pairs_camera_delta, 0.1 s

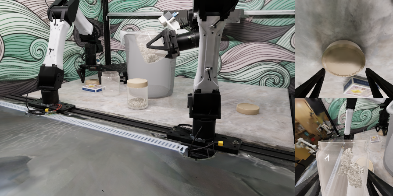R 19 -171 849, -97 19 18, 20 9 98, 85. L -297 -90 1305, -2 96 27, 98 7 -18, 92. Camera 324, 0 -96 -30

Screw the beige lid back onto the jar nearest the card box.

R: position x=+0 y=+0 z=+0 rotation rx=+0.1 ry=+0.0 rz=+0.0 grip=-42 | L: position x=+2 y=-3 z=+20 rotation rx=+0.4 ry=+0.2 rz=-0.7 grip=+1
